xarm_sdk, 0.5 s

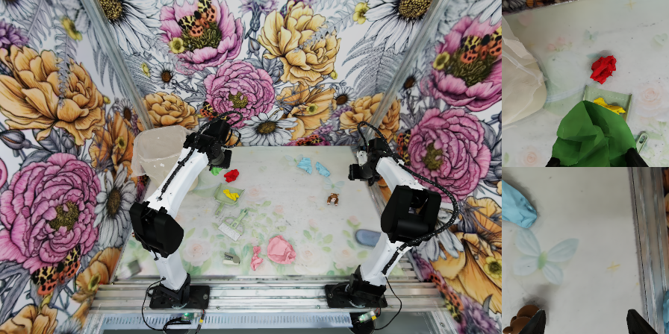R 439 -417 131, 40 -11 -91, -13 -99 7, 63. L 420 178 263, 53 1 -85, -13 -99 -10, 45. Camera -128 56 880, 64 0 -77, 0 -100 -1
right.set_servo_cartesian([439.2, -417.1, 130.8, 175.9, -24.2, -5.5])
right.set_gripper_position(572)
left.set_servo_cartesian([419.7, 178.2, 263.3, -173.6, -31.1, -10.8])
left.set_gripper_position(412)

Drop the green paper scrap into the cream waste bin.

right.set_servo_cartesian([439.2, -417.0, 130.6, 175.9, -24.1, -5.6])
right.set_gripper_position(577)
left.set_servo_cartesian([438.7, 246.4, 305.3, -174.8, -35.6, -5.3])
left.set_gripper_position(14)
